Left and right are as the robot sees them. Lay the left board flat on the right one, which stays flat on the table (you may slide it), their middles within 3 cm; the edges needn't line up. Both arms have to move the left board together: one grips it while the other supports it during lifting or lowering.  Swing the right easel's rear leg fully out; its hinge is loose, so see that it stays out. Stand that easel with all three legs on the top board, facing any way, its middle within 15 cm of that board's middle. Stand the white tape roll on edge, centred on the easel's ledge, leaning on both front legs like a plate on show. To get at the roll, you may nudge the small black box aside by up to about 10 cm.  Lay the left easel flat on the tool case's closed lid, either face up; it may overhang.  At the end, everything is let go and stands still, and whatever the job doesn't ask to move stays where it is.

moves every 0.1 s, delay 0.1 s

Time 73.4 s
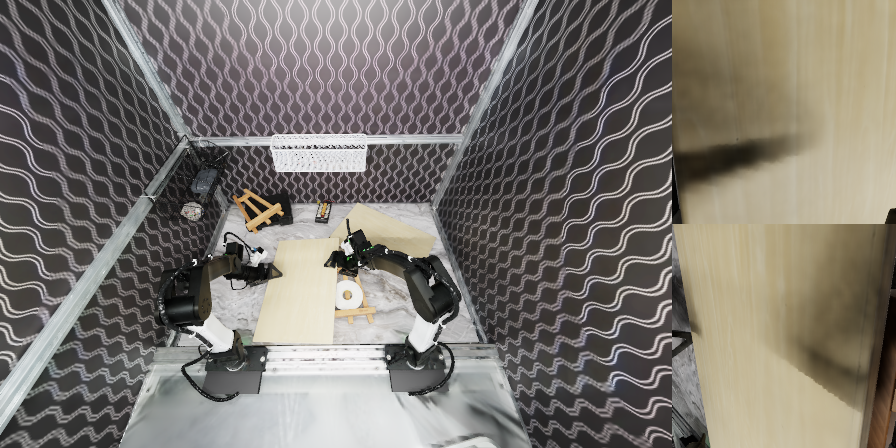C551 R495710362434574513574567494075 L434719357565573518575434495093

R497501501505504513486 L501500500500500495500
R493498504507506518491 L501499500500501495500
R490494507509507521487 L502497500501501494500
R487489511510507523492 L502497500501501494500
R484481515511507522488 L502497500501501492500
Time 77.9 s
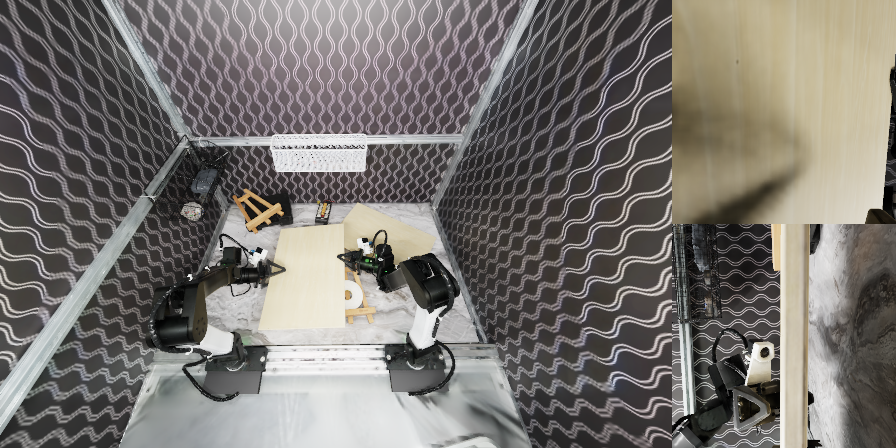C551 R502697370407513535513599496009 L445701355586544526544410505072

R513477517506494509492 L511459523507492493493
R512479523506494508492 L511464529508492491488
R512481527506495507492 L512467534508492489491
R511481530506495506492 L512469538509492487488
R512482531505495506492 L513471540509492486492
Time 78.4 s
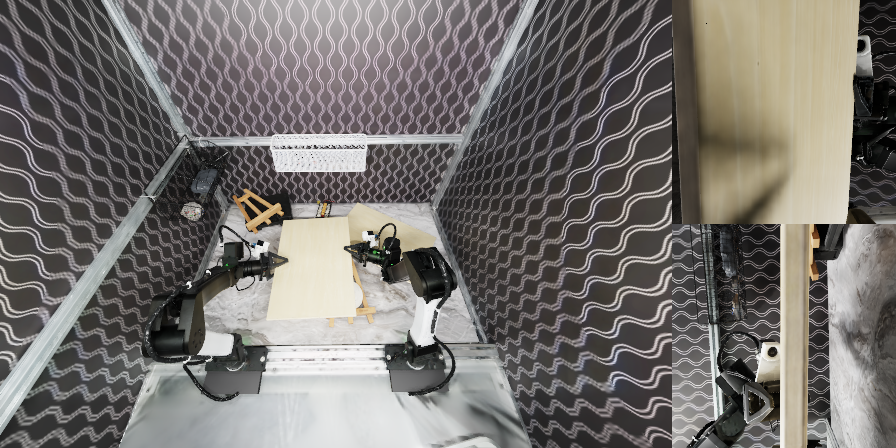C551 R508694379405506532504600496009 L450693362588534533534406507055

R512483531505495506492 L513471541509492486488
R512482531504495506492 L512469542511491486492
R511482527504495506492 L509468541511490488484
R510481524504495506492 L508467539512490488487
R506483515504496505492 L503469531512490492463
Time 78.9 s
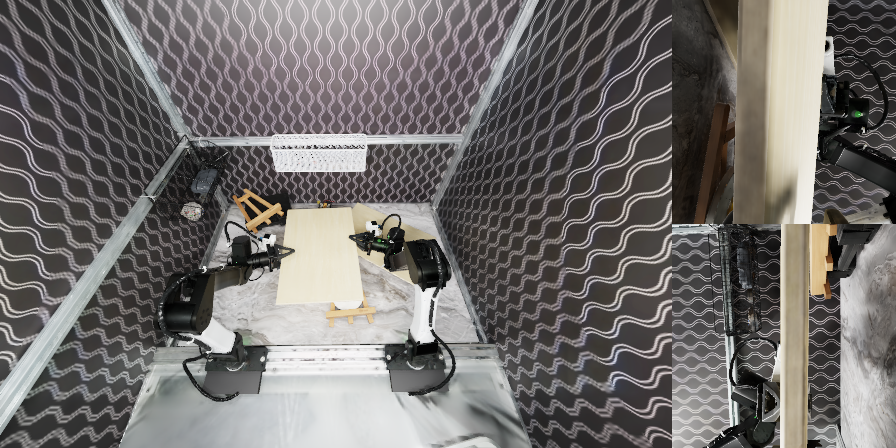C551 R513692391404500530499600497009 L457691371592520535517402511031

R504485509504497503492 L499471526512491495469
R501487504504498502492 L496473521512491498487
R500484503509498501492 L495482518510491500491
R500485503509498500492 L494485518511491502492
R500486502509498500492 L494486517511491502492
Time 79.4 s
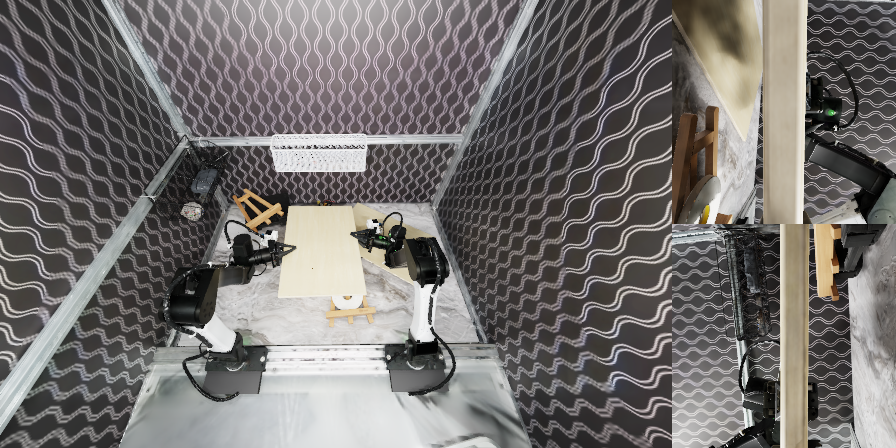C551 R514691393404498529496600493009 L458686373593513535511401509009

R500489501508498500492 L494488516509491502492
R500492500506498500492 L494490515507491502492
R499496498504498500492 L494493514505491502492
R499498497503498500492 L493495513504492502492
R499500497 L494497511503493502492
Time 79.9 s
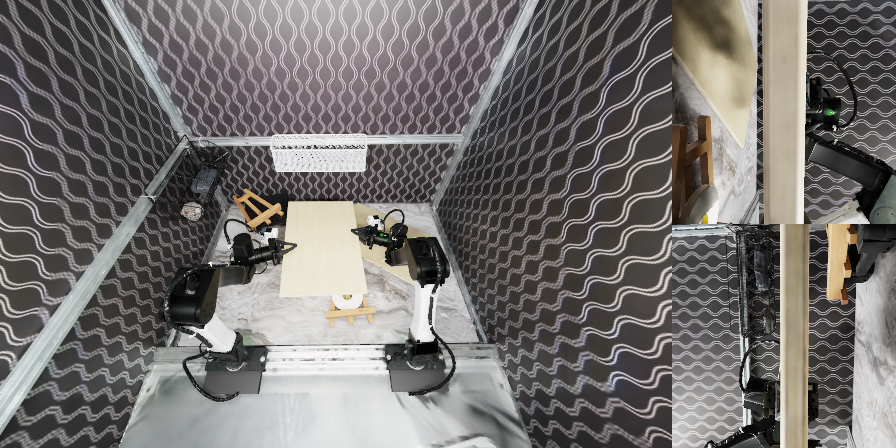C551 R515688394404496529495600499009 L459684374593511536511401502009

R498502498 L493497511502493501492
R498502498 L493498511501493501492
R498503498 L493499511501493501492
R498503497 L494499510501493501492
R499503497 L494499510501493501492
R499503497 L494499510501493501492
R499502498499499499516 L494499510500494501492
R499501497499499499516 L494500509500494501492
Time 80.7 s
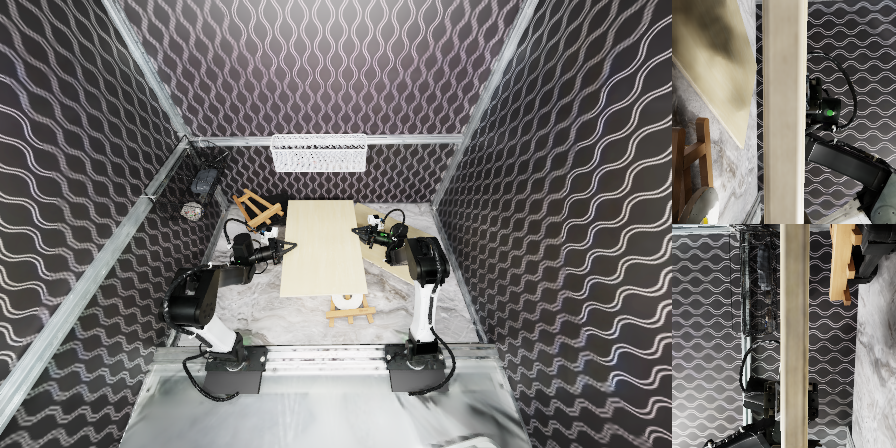C551 R515687394404495528495600501010 L459684375592511537511401501009

R499499498499499499525 L495500509500494501493
R500496501497501500513 L498503501
R509496500496503500507 L500504496
R518496500496504501500 L503502491499505499493
R533495496496505500500 L504502491499506499493
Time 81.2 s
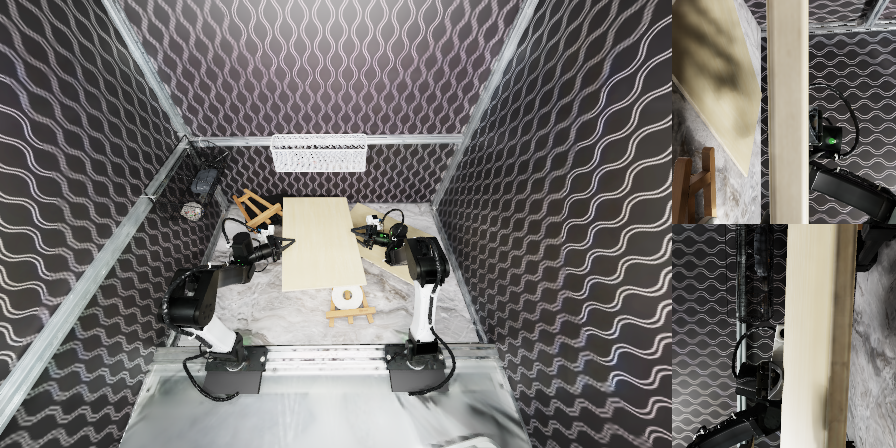C551 R514688392403496523497600503036 L457683379587513547513401501008

R547493493496506499500 L504502490499506499493
R552479491497513491511 L510501490500507499493
R548467489499519484511 L516499489501509498493
R538461484497525476514 L536495491503512497493
R535470481492531469508 L551492494504513496493
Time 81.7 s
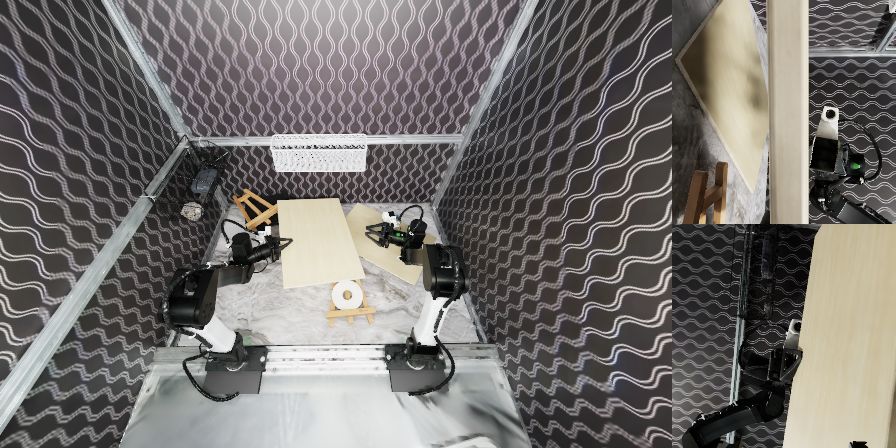C551 R529673387404501529506598518050 L454688382582518554516402508008

R542481479487538463510 L567487498505513496493
R551478475486543456507 L574478502507512494493
R565478464489541447500 L574470508509510493493
R577484451489537439500 L573469510510509492493
R589502439486531433500 L572470511510508492493
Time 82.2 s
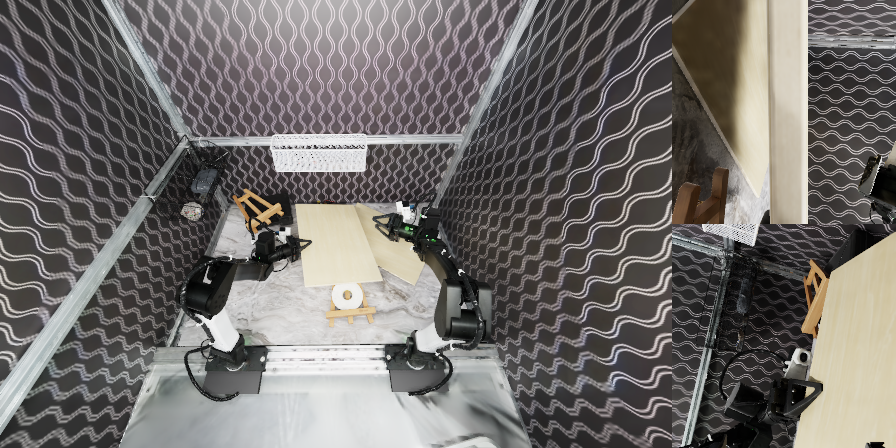C551 R537657384419521555537591520060 L477693386584522550519403512008

R599520428482526428500 L573471509509508492493
R604532418478521425500 L572473508509508491493
R606536409476516423500 L570476507508508491493
R595536410474511430500 L566483506507507491493
R578535416474508441500 L564487505507507491493
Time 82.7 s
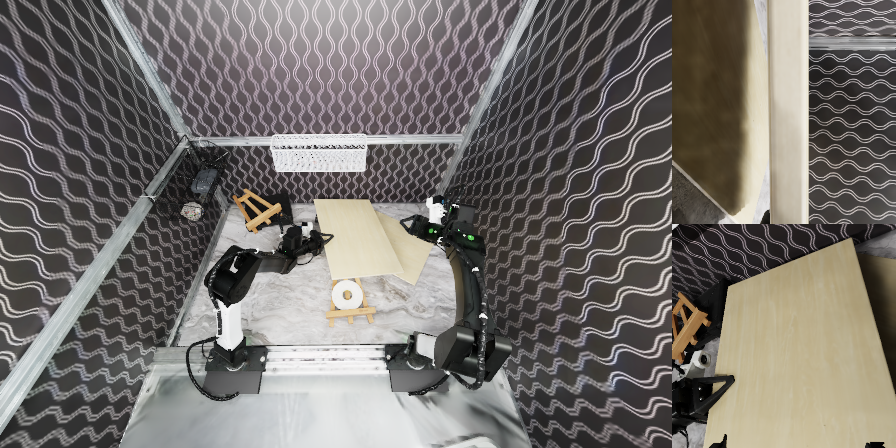C551 R569652369469561573591541504060 L499695394582522553520402510008

R547537438474505463500 L563489505507507491493
R528535456477505479500 L564487504507507491493
R517528469481506489500 L565485503507507490493
R513522474485507494500 L566483503507507490493
R510519477486508497500 L565482502507508489493
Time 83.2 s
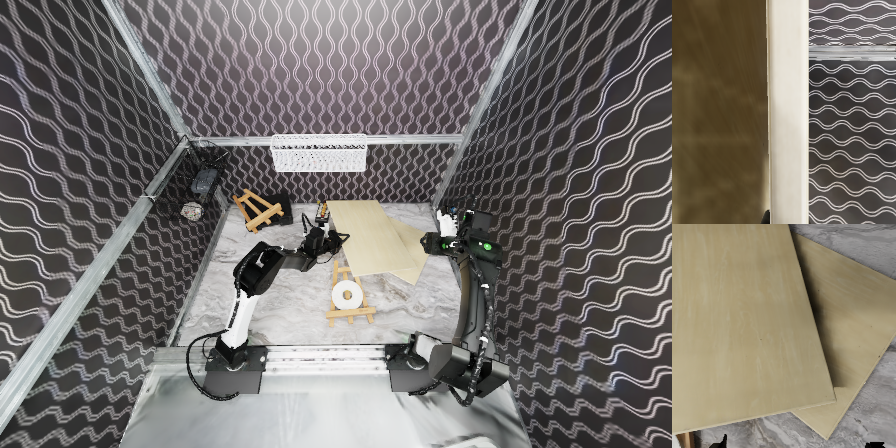C551 R578657359490575565599511503060 L516705401579524556521403511008

R509518478487508499500 L564483500507508489493
R507516480488507500500 L551479495506509489493
R505513483491506500500 L540474490506510490493
R502510487493504501500 L530469487506510490493
R500506492496503501500 L527468485506511490493
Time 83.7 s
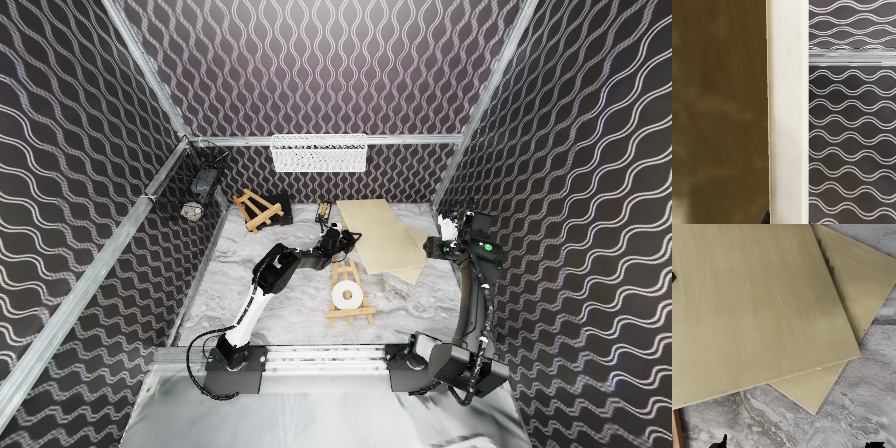C551 R580660355495581559600508497060 L527709405578523558521403511008

R499504495497502502500 L526469485506511489493
R499502498 L526469484506512489493
L526469484506512489493
L526469484506512489493
R499500502 L524469484506511490493
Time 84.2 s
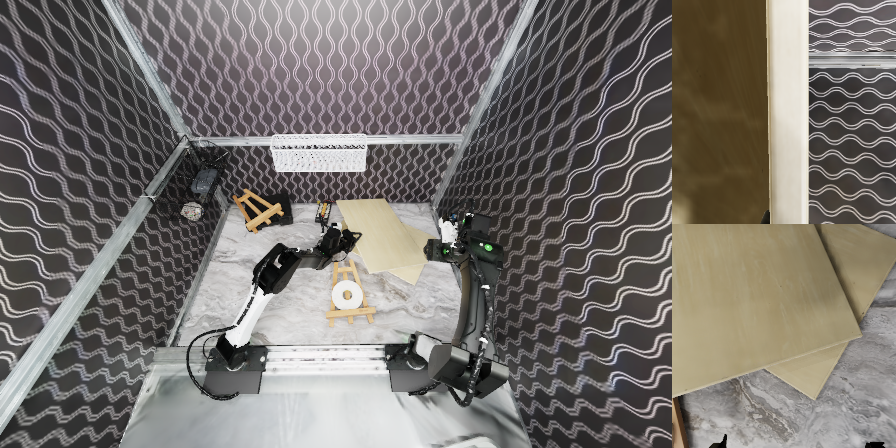C551 R580661353496583556599509494060 L528709406578523559520403511008

R499500502 L521470485506511491493
R499500502 L515473488506509492493
R499500502 L508478493506507493493
R500500502 L503483498505503495493
R499499502 L500489501503501497493
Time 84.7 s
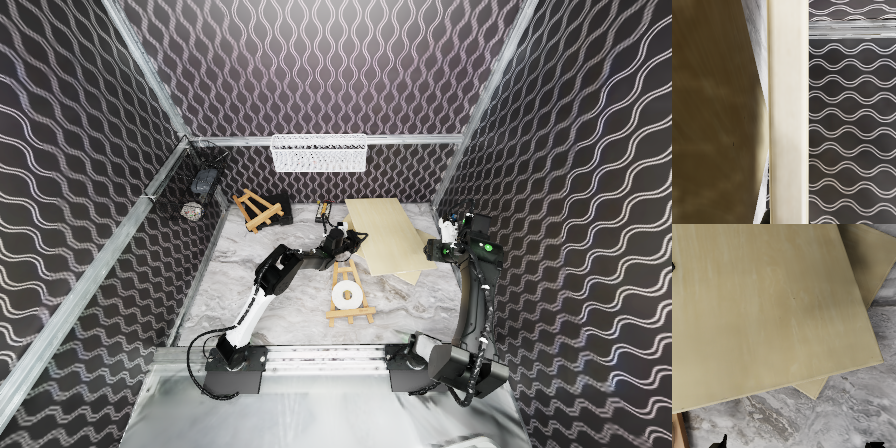C551 R580661353495583556599510494060 L534703401585515551514401506008

R499499502 L499494502
R500499502 L498498502
R500499502
R500499502
hold
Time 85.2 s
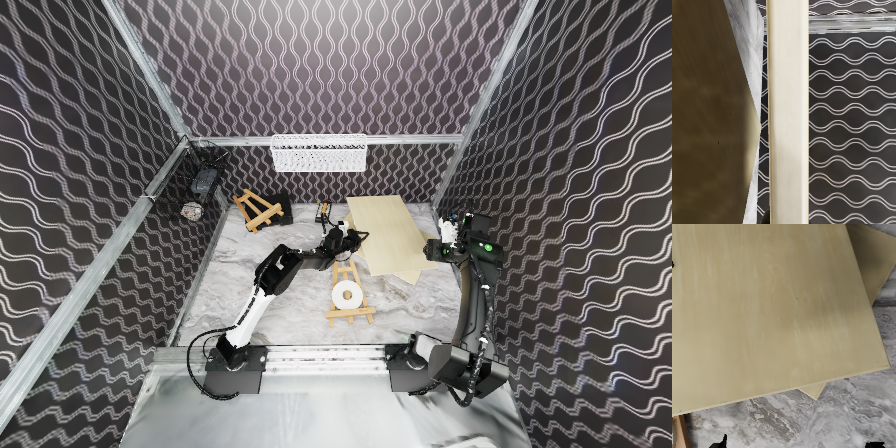C551 R580661353495582556599510494060 L534702401585513551513401504008

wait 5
R500499501501499499500 L498504502
L498509504500498502493
L499516503
L500522503500498502493
L500528503500498503493
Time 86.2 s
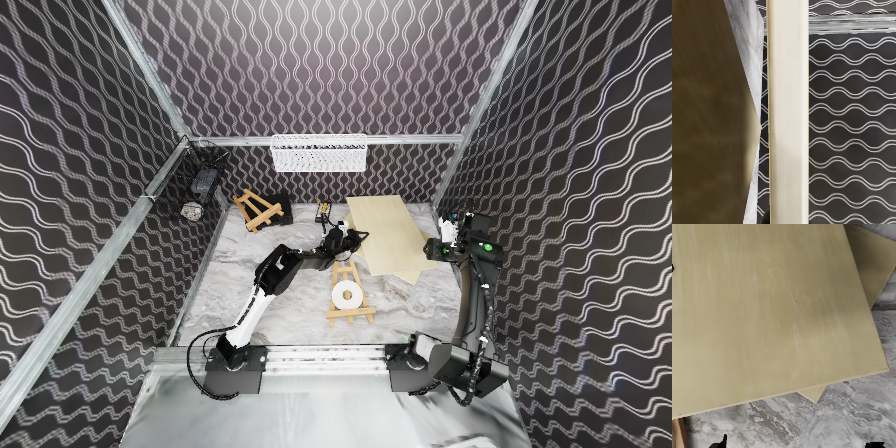C551 R580661354495582557599510494060 L534702401585513552513401504008

L501533503500498503493
L500533502499498503493
L500529502500498503493
L500522502501499503493
L500516502502499503493
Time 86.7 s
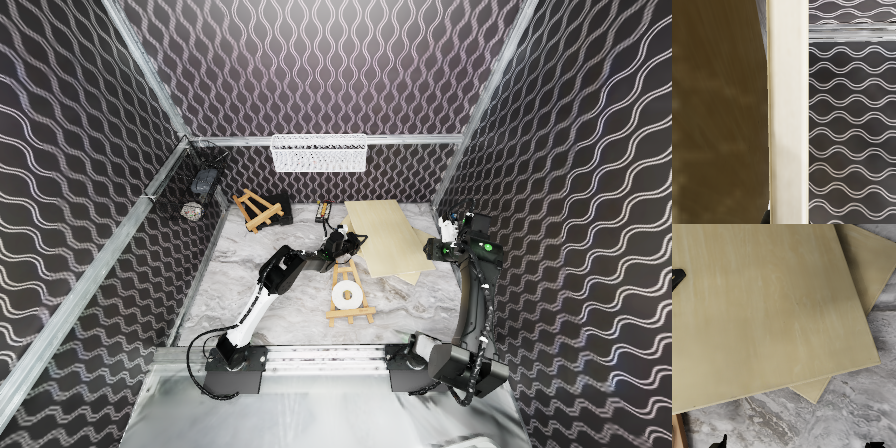C551 R580661354495582557599509495060 L533711402583517553515401507008

L501514502502500505514
L501515501501500508506
L501521500499499514516
L499534498495499521508
L497543496492499526519
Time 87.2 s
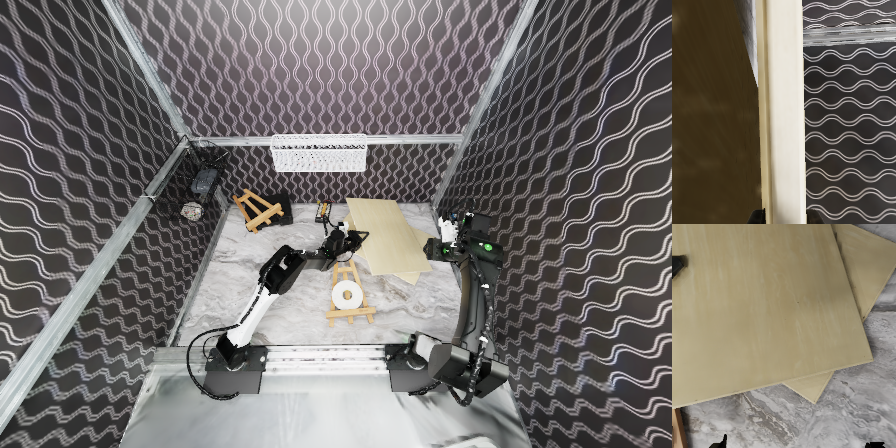C551 R580661354495582557599509495060 L535707405582515555517402502025

L496544494490499529513
L493541491490499530515
L490537487490499530509
L486532482490500529512
L481529480490500529508
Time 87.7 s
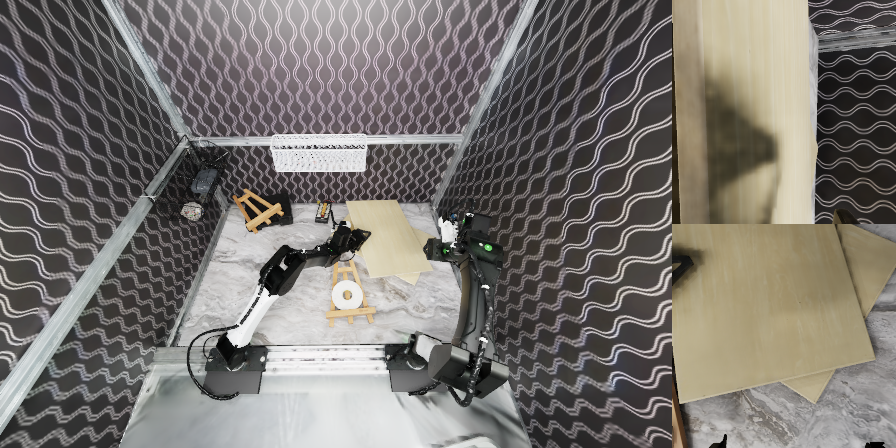C551 R580661354495582557599509495060 L536712405576535555538408506050

L478528480490500529508
L476528481490499529505
L474530480490499529505
L473532478489500529500
L469532478489500527500
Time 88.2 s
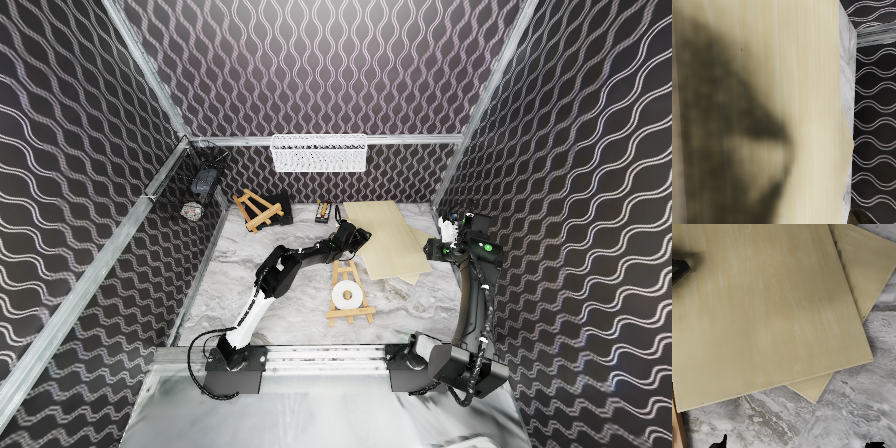C551 R580661354495582557599509495060 L533711401567551554555417510060

L466531479490500525500
R497501500500498499500 L463522477491500522500
R493503500500496498500 L460515474491501519500
R479509501499487493500 L456505469491501518500
R466513502498479488500 L455499465492501516500
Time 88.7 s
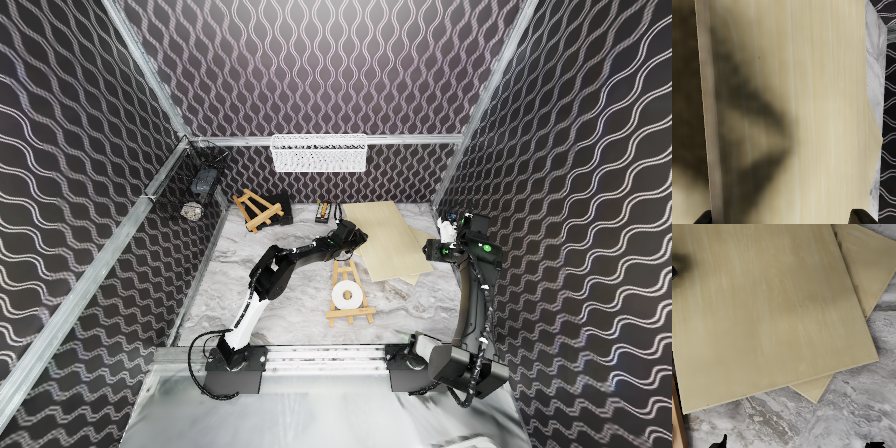C551 R578662353493582557600508499060 L526707397561559553564424511060

R456518503497472483500 L444497462493503519506
R454521503498469480500 L431506459493504524506
R454522504498468478495 L415522457493506532509
R456522505499467477495 L403533456492507537506
R456521507500467477495 L397538454492509540509
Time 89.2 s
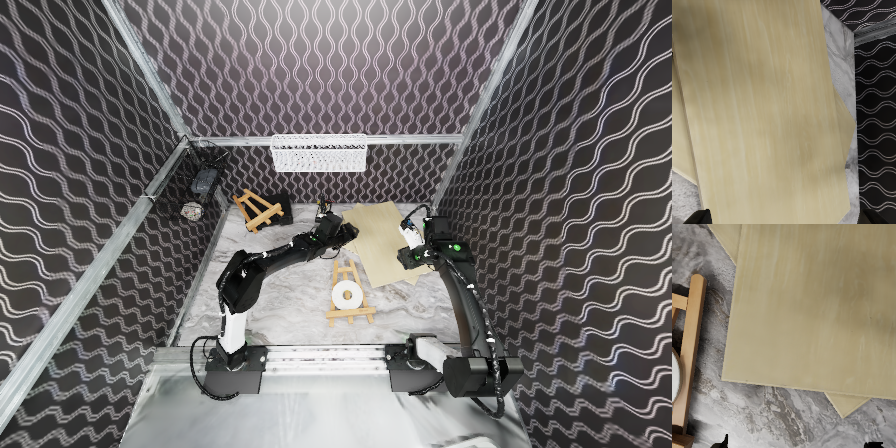C551 R554670353485586548589490545056 L509686389558558557570428501071

R456525508499467476500 L396536451492510541506
R455526508499467476500 L397534449493511542508
R454525508499467476500 L399533447492511542506
R454524508500467477500 L399534446491511542509
R453521509500466477500 L399535445489511542506
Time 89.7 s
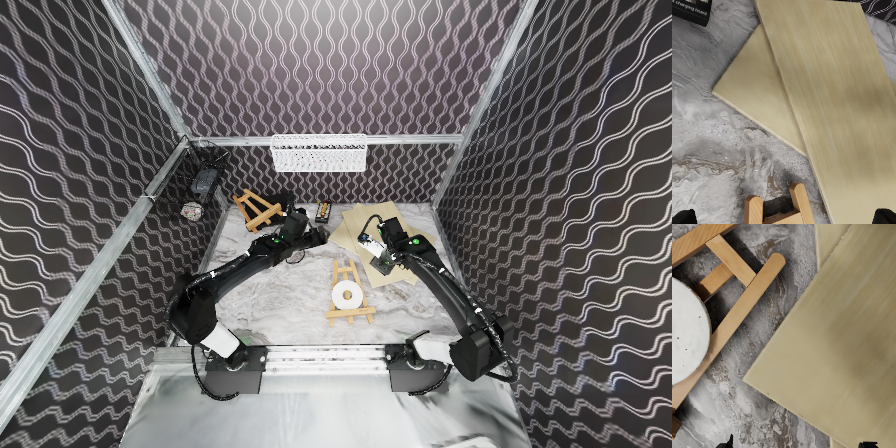C551 R532682353488592537552474581054 L476675379544564563587452488085

R452516512502465478494 L399536443488512542508
R450515512502465479494 L400536442487512542506
R455514511502467480500 L410539443485512539505
R460514509501470481500 L419540445483512537500
R477508507502480487500 L446548453480510529500
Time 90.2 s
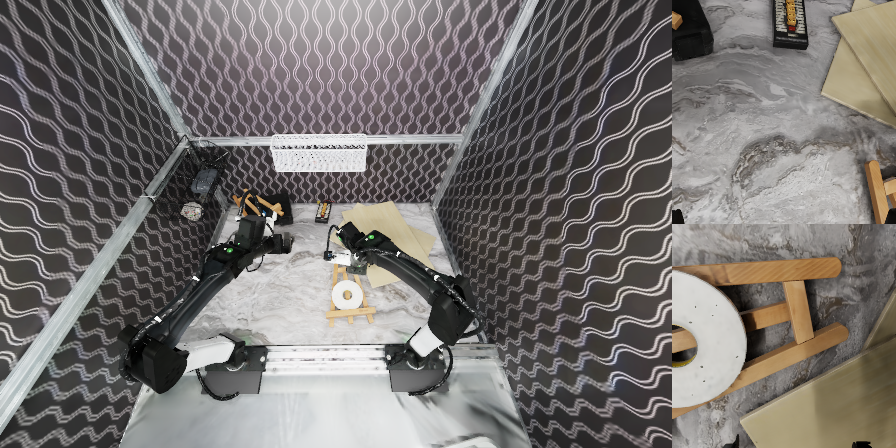C551 R511690356494595531504469595049 L443665369525566571597485479094

R492502505501489491500 L468555461477508522500
R503499503501496494500 L485559467475506516500
R504498503501498495500 L489558470475504513500
R504499502500500496500 L490556471476503511500
R504499502500500496500 L490554473476502510500
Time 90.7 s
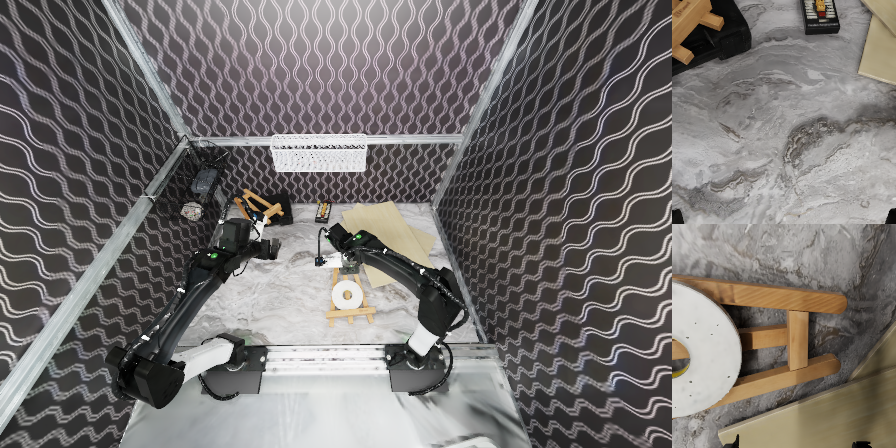C551 R507691356495595532493468594049 L438666366521569569597497475094

R504500501500500497500 L490549474478501509500
R504502500499500497500 L492534477483500507500
R503502499 L493521480488500505500
R502502499 L494512485492500503500
L495508489494499502500
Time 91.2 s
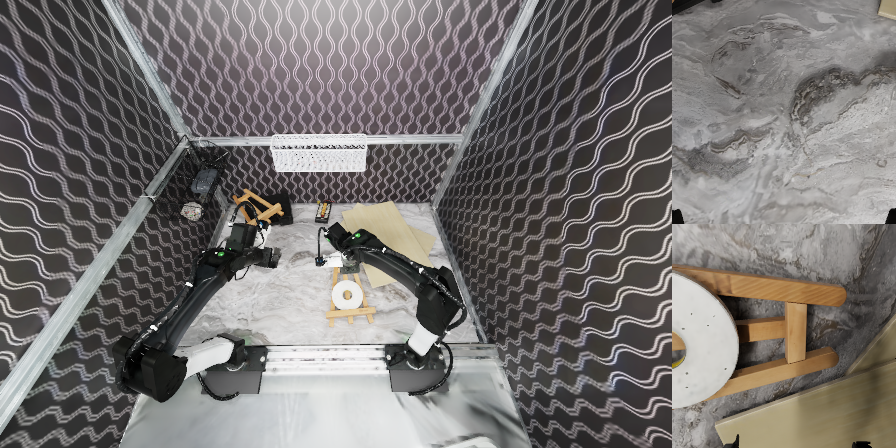C551 R508691357498595531491469595049 L436677361516580557596500474094

L498506492496500501500
L499503495
L499501498
hold
L501498500
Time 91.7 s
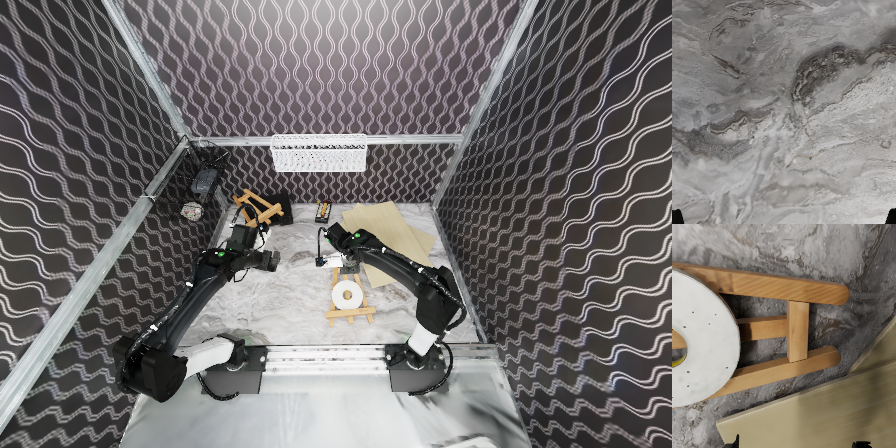C551 R508691357498595531491469595049 L435679359515583554596500474094

L501498501
L501498501
L501498501
L501498500
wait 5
R499508504497501500500
R498517509494501500500
R498536517488501499500
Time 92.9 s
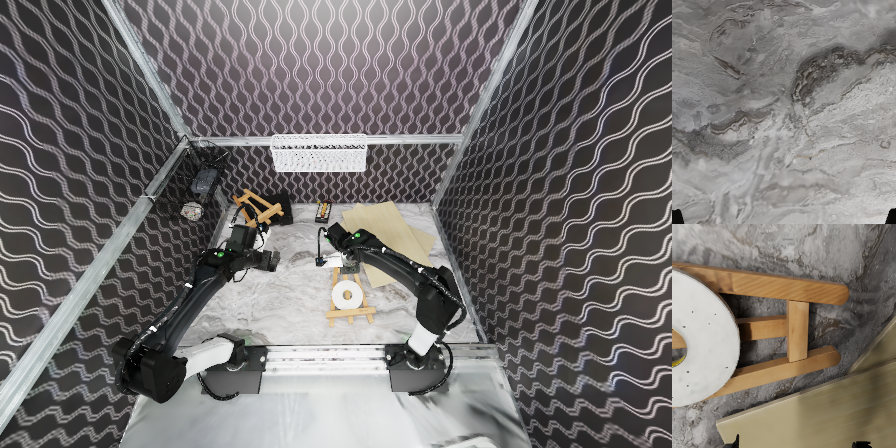C551 R509692358499595530492470595049 L435678359515583554596500474094

R497552522483500499500
R495559522482499499500
R494559520482498500500
R492550512488497502500
R492545506493498503500
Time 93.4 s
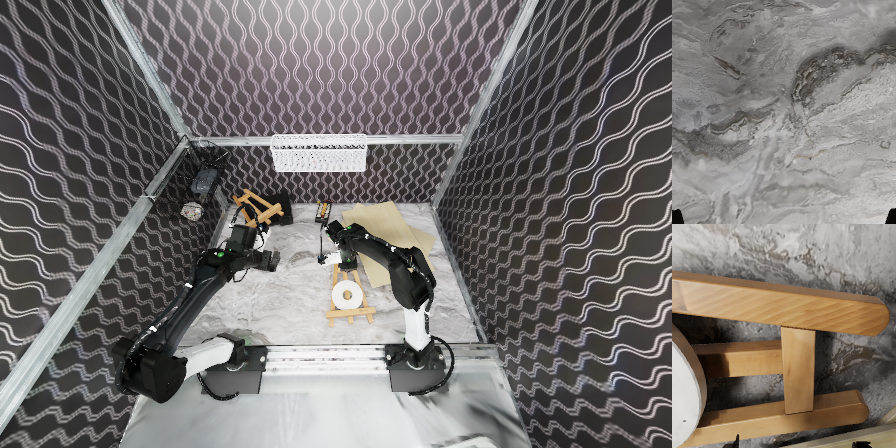C551 R509714367504599510493490599049 L435678359515583554596500474094

R493534499496498503500
R495530496497498502500
R498524496497499501500
R499519495497499501500
R499514494497499501500
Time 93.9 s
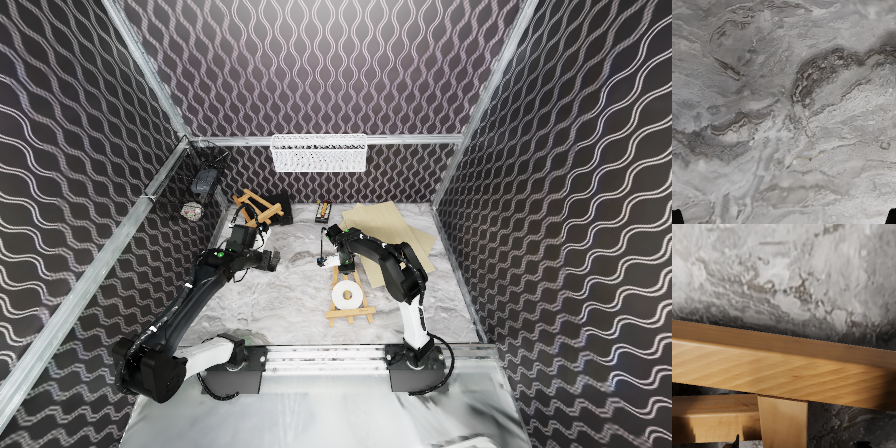C551 R508721368501599510492490599049 L435678359515583554596500474094

R500512494496499500500
R501511493496499500500
R501511493496500500500
R501511493496500500500
R502510493496500499500
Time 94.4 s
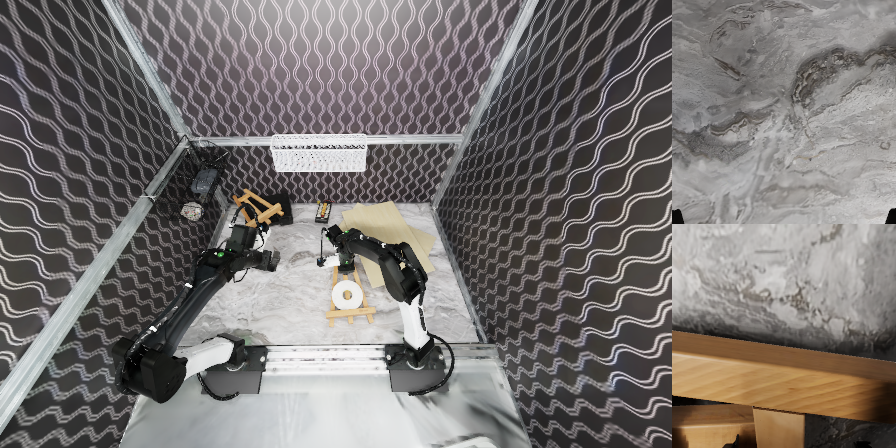C551 R507722368500600510492490599049 L435678359515583554596500474094

R502508494497500499500
R501503497
R501502497
R501502497
R501502498
R501502498
R501502498
R500502498
R500501499499500500460
R500500499499500500460
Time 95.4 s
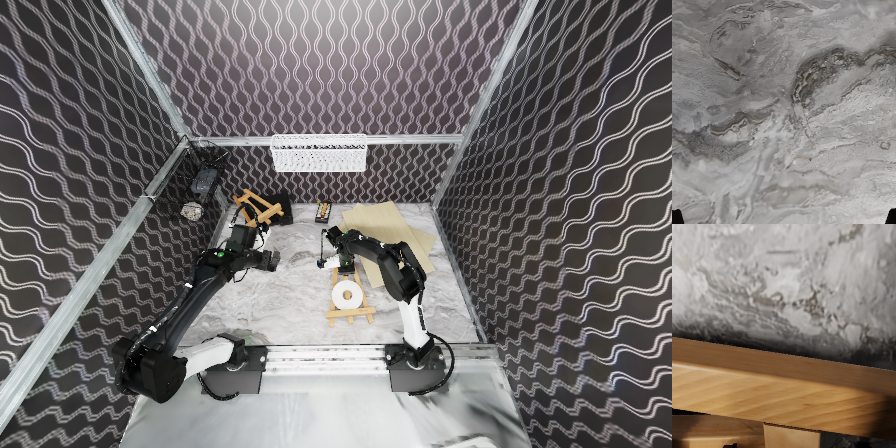C551 R508724366500600507492493599030 L435678359515583554596500474094

R500499502501500500470
R500498502501500500483
R500498502501500500483
R500498502501500500483
R500492501
R500486501503500500490
R500470501505500500490
R500454500507500501490
R501433500512500501490
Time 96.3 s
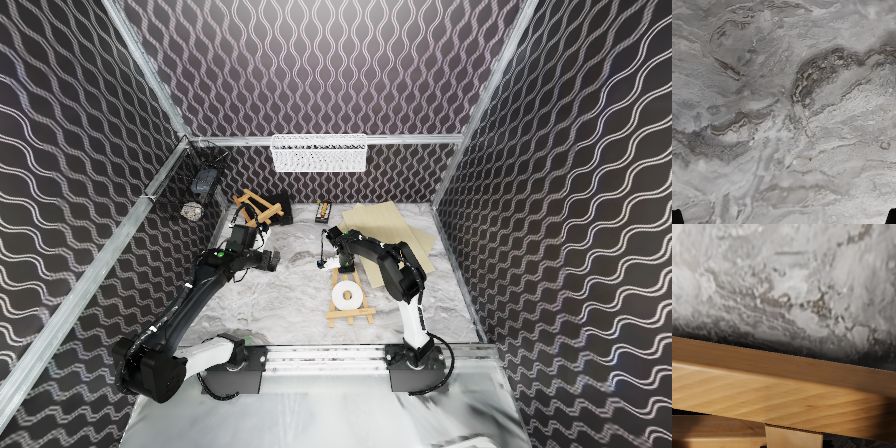C551 R508723367501600508492493599018 L435678359515583554596500474094

R500415500516500502490
R498398502522499504490
R499391504526499504490
R502389505529500504490
R504389505530500504490
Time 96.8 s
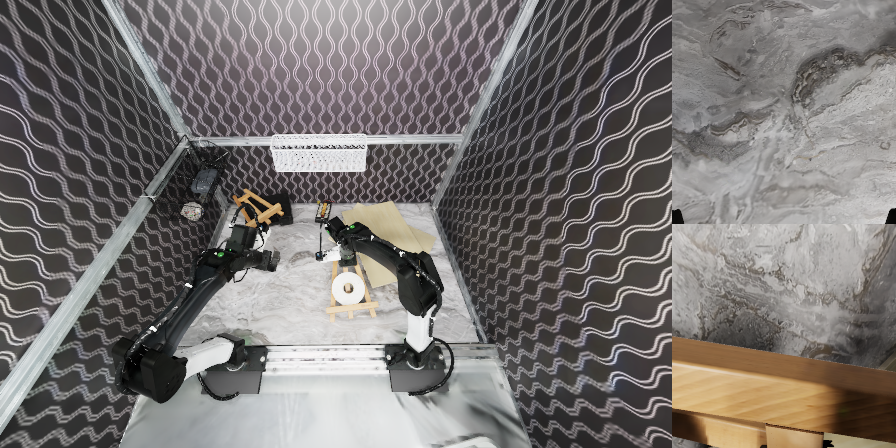C551 R507694367497596529489471595018 L435678359515583554596500474094

R505390505531500504490
R507390507532500504490
R513401514530499504490
R519411521529498504490
R530431534525496504490
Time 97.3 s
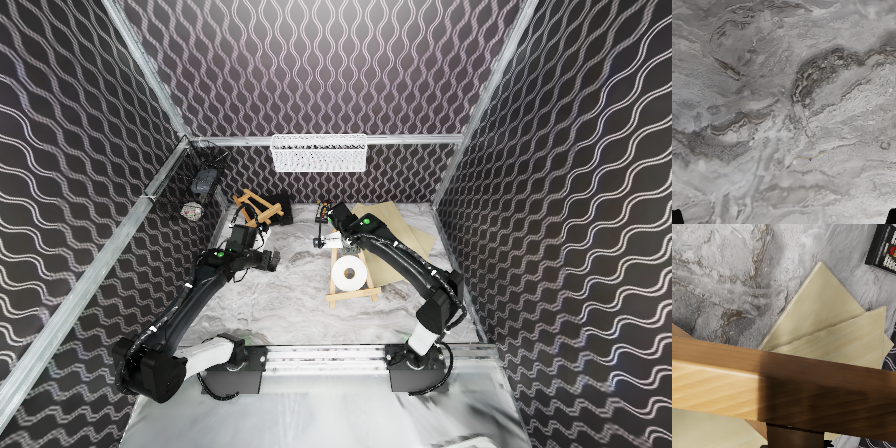C551 R507665369492583555487445582018 L435678359515583554596500474094

R536444547523495505490
R539452558521493506490
R536459560521490506490
R531464560520487506490
R527468562519486506490
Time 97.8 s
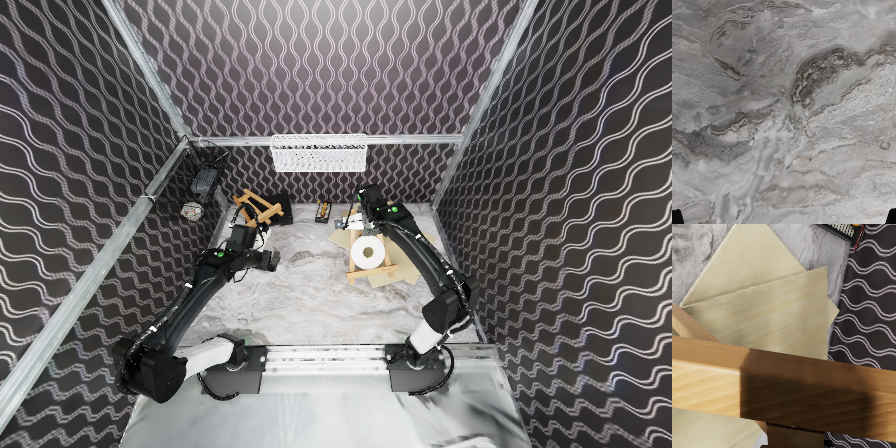C551 R527659388489576564486435574018 L435678359515583554596500474094

R526471565518485505490
R525467566519485505490
R526458566522485506490
R526452565524485506490
R519455560523487505490
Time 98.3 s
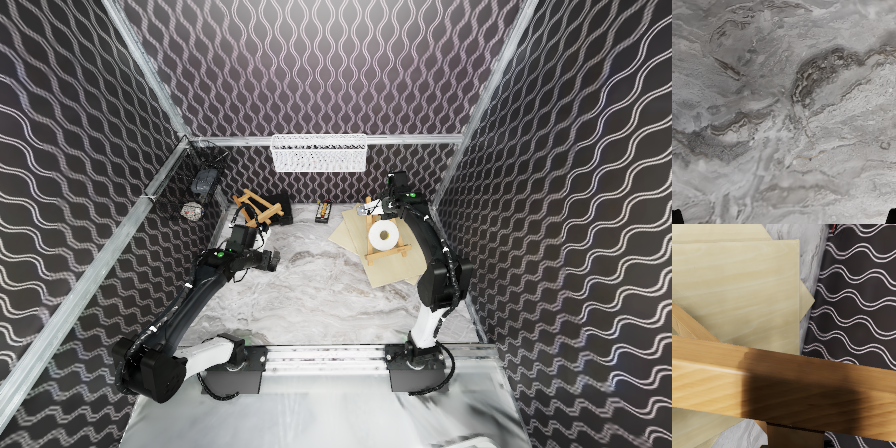C551 R543664411478572565481431570018 L435678359515583554596500474094

R512460556522488504490
R497468546520491503490
R487472540519493503490
R482472535518495503490
R482473533517497503490
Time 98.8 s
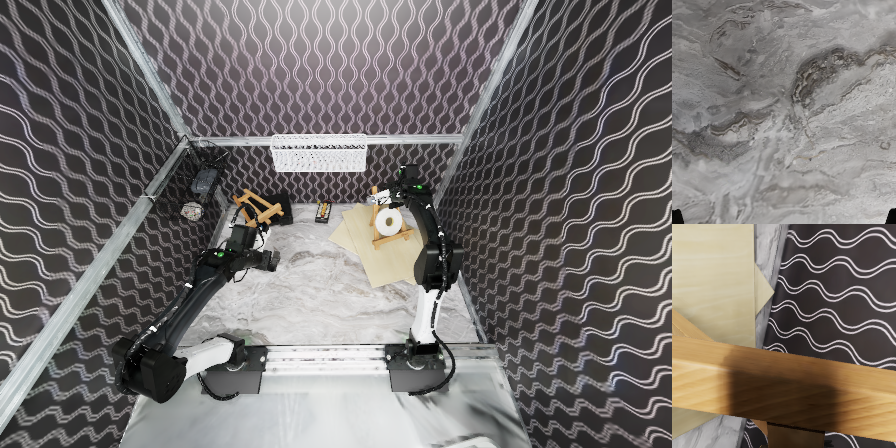C551 R547667428471565570478424561018 L435678359515583554596500474094

R486473525514498502490
R490472516512499501490
R495472509509500501490
R496472506508500501490
R497472506508500501490
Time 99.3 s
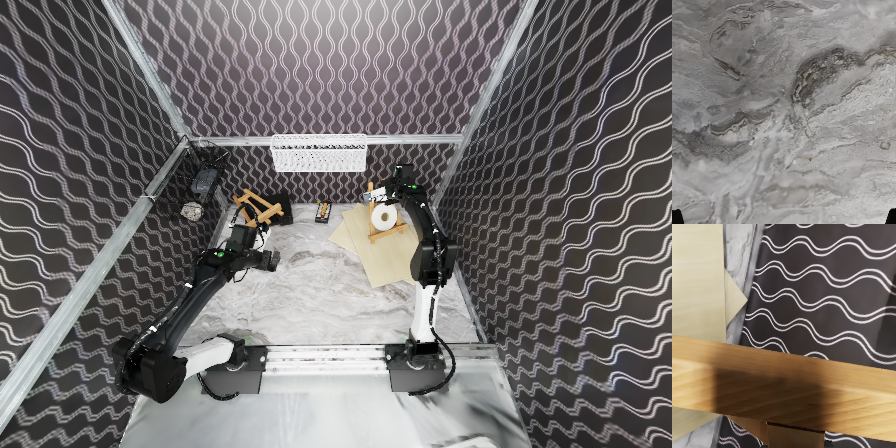C551 R544667433469561573477421557018 L435678359515583554596500474094

R497472505508500501490
R497473504508500501490
R497475504508500501490
R498479503507500501490
R499482502506501501490
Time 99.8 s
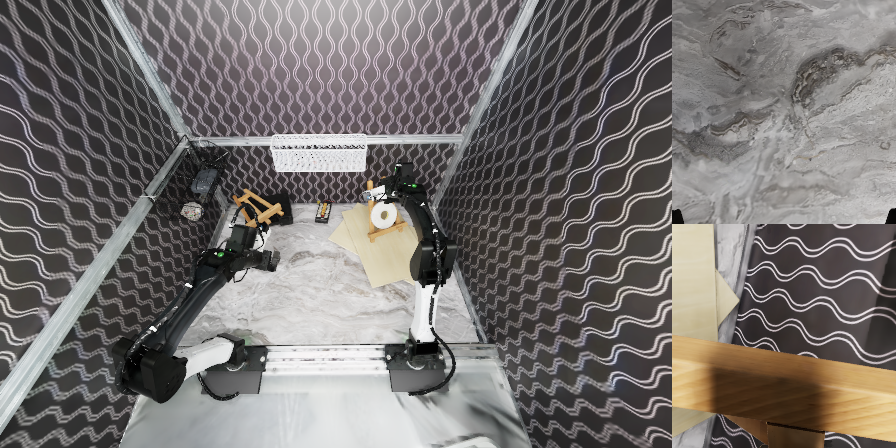C551 R544665434468559574477420555018 L435678359515583554596500474094

R500483502505501501490
R501485500504501501490
R501487499503501500490
R501490498
R501491498
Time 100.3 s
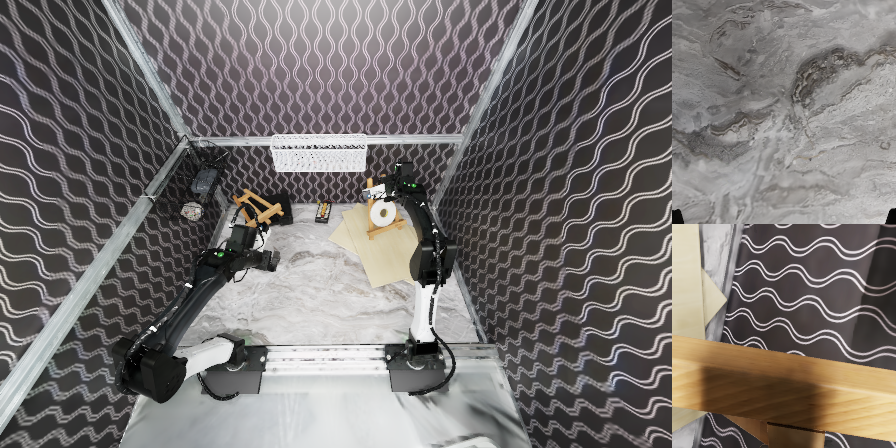C551 R543662435468557576478418552018 L435678359515583554596500474094

R501493498
R501497499
hold
R500503501
R500503501
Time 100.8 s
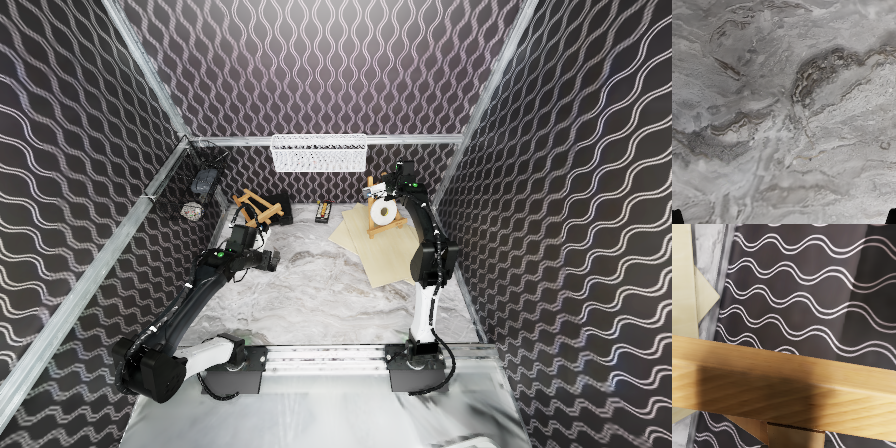C551 R544660434469556577478417551018 L435678359515583554596500474094

R500503500
R500502500
R500502500
R500502500
R500502500
R500508501
R500514501
R500522500
R501530498
R505525490
R508514483502499501490
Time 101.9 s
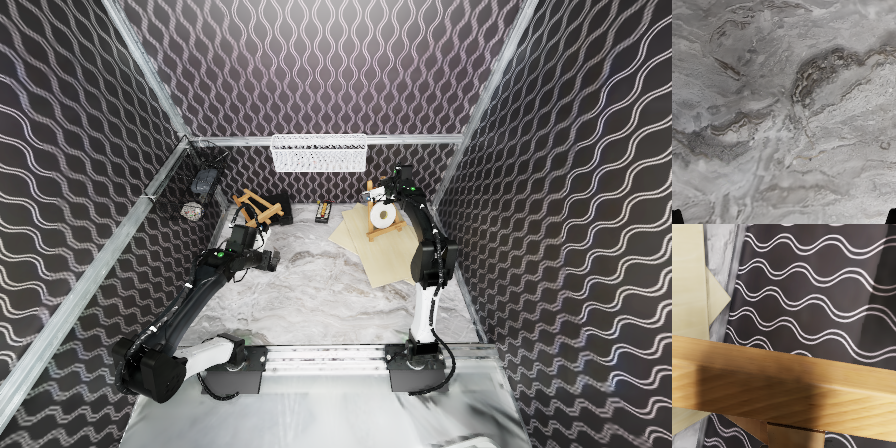C551 R543667434469556577478417552018 L435678359515583554596500474094

R514506471
R516504465502499501490
R519504462503499502490
R519504462504498502490
R518505464505498502490
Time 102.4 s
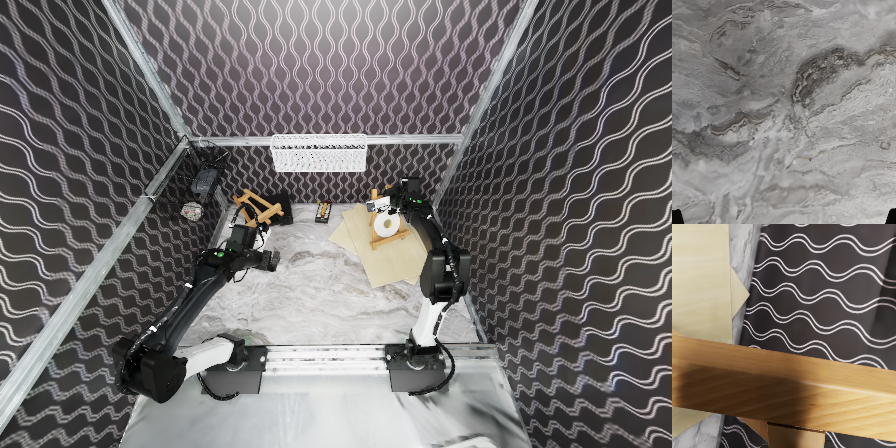C551 R549667420469554578480416550018 L435678359515583554596500474094

R516505466506497502490
R514508468507497502490
R513509470507496502490
R512511472506496501490
R511512474505497501490
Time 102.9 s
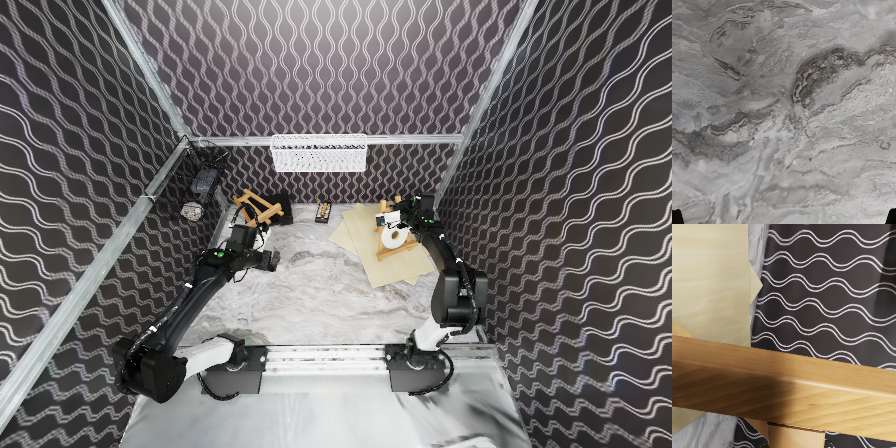C551 R556668406468547582483412544018 L435678359515583554596500474094

R509513477504497501490
R508513479503497500490
R507513482501497500490
R506514483500497500490
R505514486500497500490
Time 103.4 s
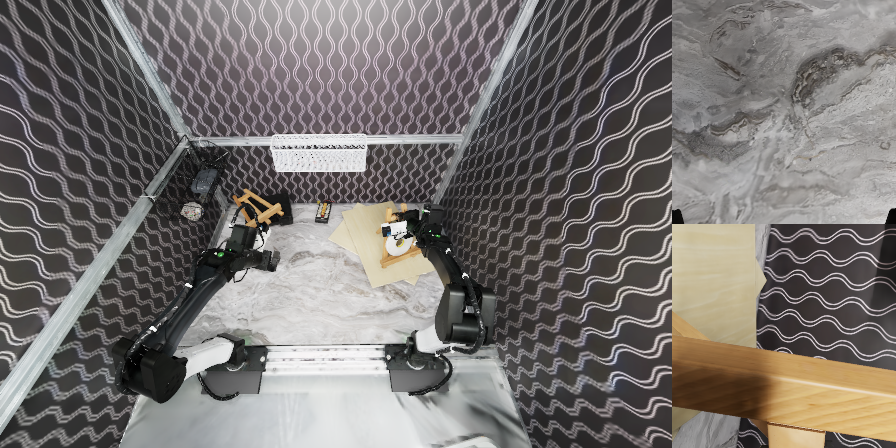C551 R559670398467544584484410540018 L435678359515583554596500474094

R503514488499497500490
R502513492499497500490
R501512495499497500490
R500512496498497500490
R500512496498497500490
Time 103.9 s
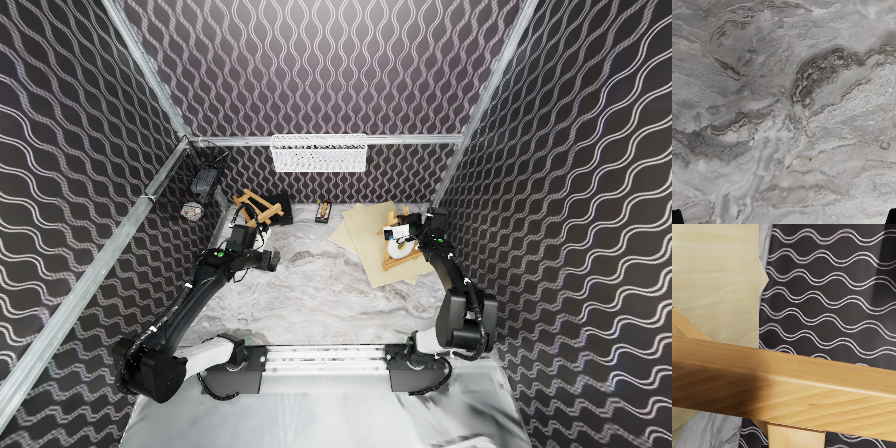C551 R560670396467543584484410539018 L435678359515583554596500474094

R500512497
R500512497
R500512497
R499511497
R500510498
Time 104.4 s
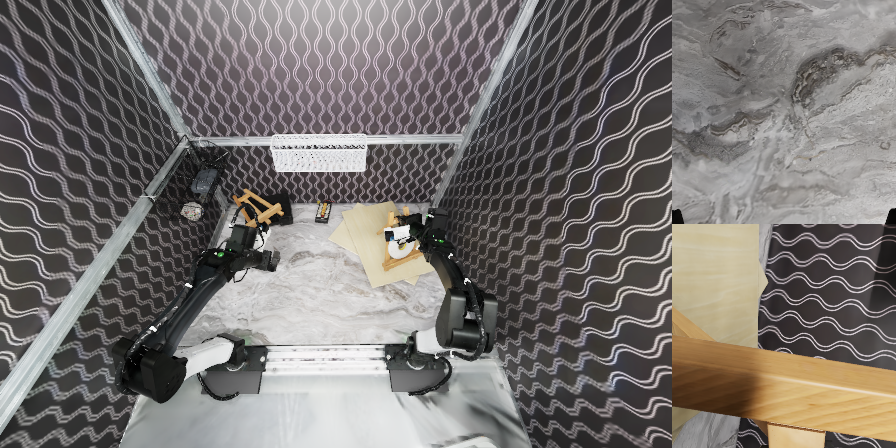C551 R560671395465542584482409538018 L435678359515583554596500474094

R500508499
R500506500
R500506500
R500506500
R500506500
R500505500
R500505500
R500504499
R500504500
R500504499
R500504499
R500504499
R501504499
R500504499
R500504499
R500504499
R500504499499501500521
R501504499499501500521
R501503499499501500534
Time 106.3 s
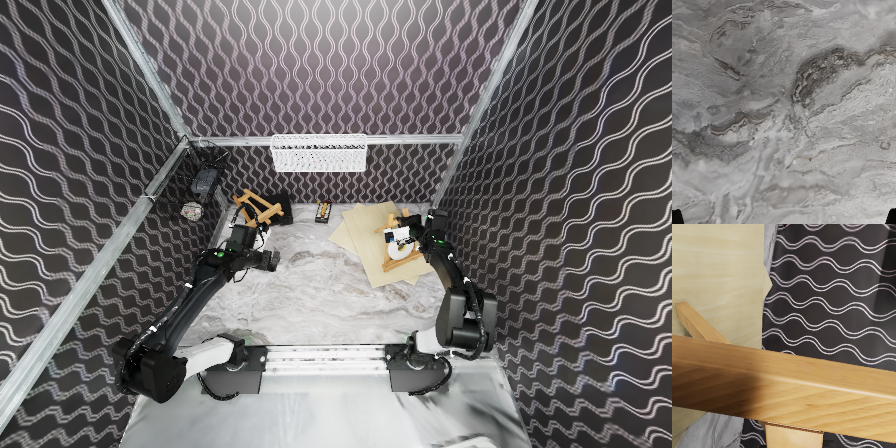C551 R560673395464544582483410540037 L435678359515583554596500474094

R501499500501501500517
R501496501502501500509
R501495501
R501494501
R500494502
